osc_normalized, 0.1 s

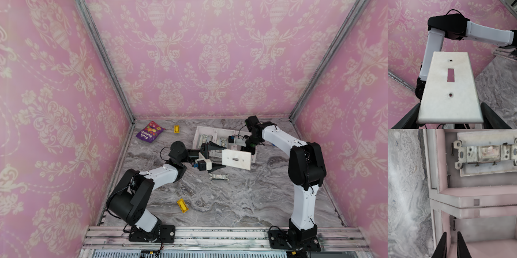R 410 -134 80, 11 26 -96, 98 -19 6, 11. L 238 5 293, -8 -99 11, -63 -4 -78, 70. Camera -134 88 897, 65 5 -76, 5 -100 -3

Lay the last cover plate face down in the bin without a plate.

[-0.051, 0.006, 0.087, 0.065, 0.023, -0.026, 0.77, -0.012, -0.010, 0.048, -0.026, -0.054, -0.013, -0.02]
